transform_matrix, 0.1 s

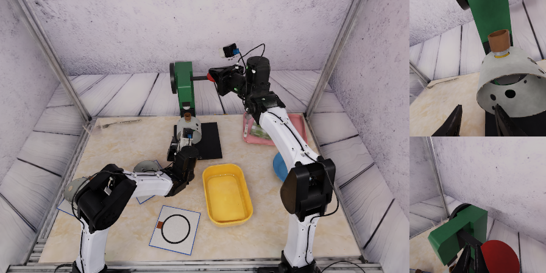R 541 -82 422, 72 69 -6, 69 -73 -3, 4. L 464 56 162, 97 20 -13, 14 -93 -34, 39. Camera -133 -49 875, 65 0 -76, -2 -100 -2
right matrix: 0.065 0.688 0.723 0.541 0.022 -0.725 0.688 -0.082 0.998 -0.029 -0.062 0.422; gripper: 0.004
left matrix: 0.190 0.143 0.971 0.464 -0.314 -0.928 0.199 0.056 0.930 -0.343 -0.132 0.162; gripper: 0.039

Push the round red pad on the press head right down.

right matrix: 0.020 0.675 0.738 0.585 0.023 -0.738 0.674 -0.102 1.000 0.003 -0.031 0.431; gripper: 0.003
left matrix: 0.195 0.143 0.970 0.469 -0.321 -0.926 0.201 0.056 0.927 -0.350 -0.135 0.161
